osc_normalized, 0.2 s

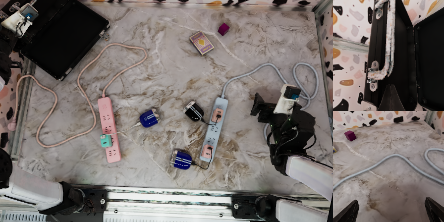R 357 -340 62, 89 -5 -46, -8 -100 -3, 94. L 538 489 202, 89 17 -43, -29 -52 -81, 0. Camera 132 8 769, 23 2 -97, 4 -100 -1

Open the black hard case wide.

[0.000, 0.000, 0.000, 0.000, 0.000, 0.000, -1.00, 0.072, 0.130, 0.027, -0.113, 0.068, 0.016, 1.00]
